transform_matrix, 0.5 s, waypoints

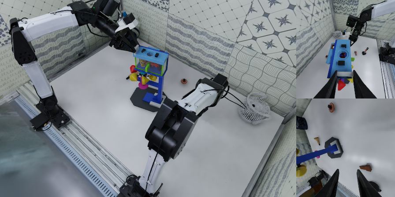R 393 -206 136, 17 51 -84, -12 -84 -53, 38. L 360 60 334, 27 -83 -49, -95 -32 2, 34. Camera -112 -423 856, 46 40 -79, 66 -75 0
right matrix: 0.979 -0.120 0.166 0.393 -0.190 -0.837 0.513 -0.206 0.078 -0.534 -0.842 0.136; gripper: 0.038
left matrix: 0.172 -0.947 0.270 0.360 -0.464 -0.320 -0.826 0.060 0.869 0.017 -0.495 0.334; gripper: 0.034

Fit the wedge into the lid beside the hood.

right matrix: 0.835 -0.549 0.032 0.373 -0.513 -0.757 0.404 -0.227 -0.197 -0.354 -0.914 0.113; gripper: 0.039
left matrix: 0.173 -0.947 0.270 0.360 -0.464 -0.320 -0.826 0.060 0.869 0.018 -0.495 0.334; gripper: 0.000
